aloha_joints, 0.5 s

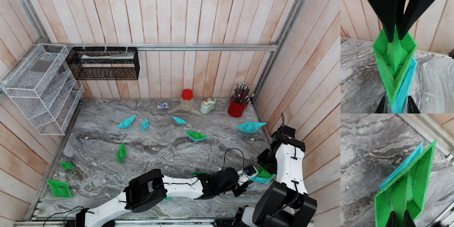R joints -30 75 59 -65 7 24, 202 -442 124, 8 -15 -98, -81 -59 2, 12. L joints -75 147 109 17 -3 -2, 177 -370 76, 27 -90 -35, -96 -29 0, 21. Camera -141 -28 901, 65 0 -76, -1 -100 -1
[-1.315, 2.566, 1.903, 0.299, -0.055, -0.026, 0.22, -0.521, 1.316, 1.035, -1.132, 0.117, 0.411, 0.12]

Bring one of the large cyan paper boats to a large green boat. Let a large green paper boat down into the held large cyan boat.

[-1.315, 2.566, 1.903, 0.294, -0.057, -0.026, 0.19, -0.537, 1.325, 0.948, -1.050, 0.090, 0.390, 0.10]
